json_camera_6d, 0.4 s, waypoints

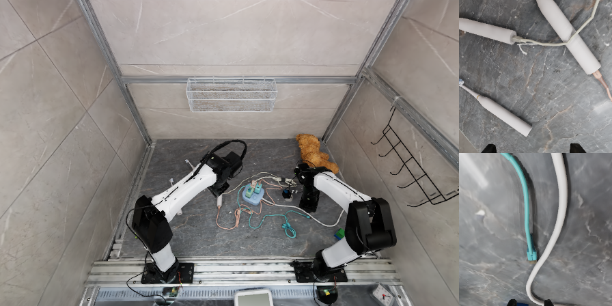R 362 258 852, 22 72 66, 46 -68 58, 18. L -75 142 798, -24 36 90, 67 73 -12, 50. Camera 886, 1 -65 -76
{"right": {"position": [0.362, 0.258, 0.852], "rotation": [-0.859, -0.175, 0.481, 0.460, -0.676, 0.576], "gripper": 0.018}, "left": {"position": [-0.075, 0.142, 0.798], "rotation": [0.702, -0.578, 0.416, 0.672, 0.731, -0.119], "gripper": 0.050}}

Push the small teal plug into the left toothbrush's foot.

{"right": {"position": [0.362, 0.259, 0.851], "rotation": [-0.857, -0.171, 0.486, 0.464, -0.668, 0.582], "gripper": 0.017}, "left": {"position": [-0.149, 0.167, 0.809], "rotation": [0.195, -0.901, 0.388, 0.965, 0.246, 0.086], "gripper": 0.050}}
